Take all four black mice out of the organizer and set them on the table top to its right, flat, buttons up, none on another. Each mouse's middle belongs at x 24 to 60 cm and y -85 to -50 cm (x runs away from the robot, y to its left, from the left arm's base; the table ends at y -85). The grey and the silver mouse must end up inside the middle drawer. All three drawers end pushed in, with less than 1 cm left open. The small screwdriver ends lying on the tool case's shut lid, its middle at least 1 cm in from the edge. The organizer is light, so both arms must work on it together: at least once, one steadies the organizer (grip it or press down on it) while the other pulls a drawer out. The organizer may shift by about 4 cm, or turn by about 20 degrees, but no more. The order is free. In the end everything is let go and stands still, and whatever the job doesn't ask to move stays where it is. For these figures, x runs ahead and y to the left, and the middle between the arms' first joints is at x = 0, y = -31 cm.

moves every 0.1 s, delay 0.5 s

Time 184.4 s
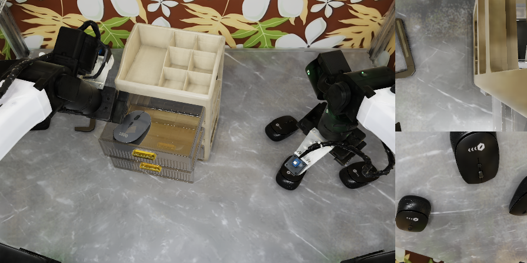C555 R567656352515596523436492576074 L450649371510586550597502477089

R461477492499486505500 L503503485
R470481494499490505500 L501503486498500502500
R471482493499490505500 L498504488498499503500
R469481492499489505500 L496505490497499503500
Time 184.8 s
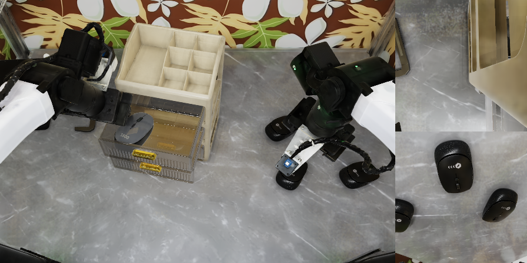C555 R557649350508596526427488567074 L452649370511586550597501476089

R461477491500486506500 L496505489497500503500
R470482493500490505500 L496504490497500503500
R471482493500490505500 L494504489496500503500
R468482492499488505500 L491503490496500502500
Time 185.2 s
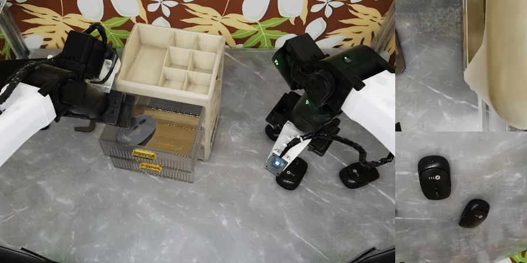C555 R547644349501596527419485557074 L454649369512586550597501476089

R460477492500486506500 L489502491496500502500
R469482493500489505500 L491503492496501501500
R470482492500488505500 L490503490496501501500
R469481491500487505500 L490502489496502501500
